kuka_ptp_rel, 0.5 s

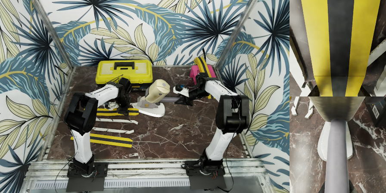R joints -2 106 76 -55 -49 -83, 354 -184 109, 5 75 -66, 99 -11 -4, 25. L joints -25 113 78 -50 11 -112, 332 114 33, -1 -22 -98, 100 -6 1, 50. Camera -140 24 891, 56 -2 -83, -2 -100 1

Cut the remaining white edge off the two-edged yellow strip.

R: PTP_REL {A1 -0.07, A2 -0.21, A3 -0.44, A4 0.27, A5 -0.41, A6 0.03}
R: GRIP(0.0)
L: PTP_REL {A1 -0.11, A2 -0.04, A3 0.17, A4 -0.18, A5 -0.01, A6 -0.11}
L: GRIP(42.0)
